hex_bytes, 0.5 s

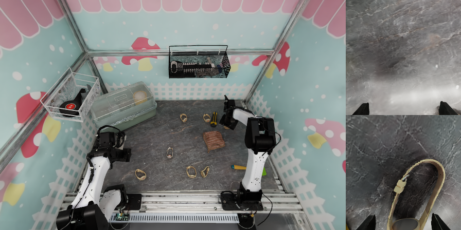R 389 829 593, 19 94 28, 82 1 -57, 54. L -276 760 343, 4 90 42, 100 0 -10, 70. Camera 861, 0 77 64, 100 0 0

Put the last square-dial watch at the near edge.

7F98008068077F980A6DA800800800800800800355
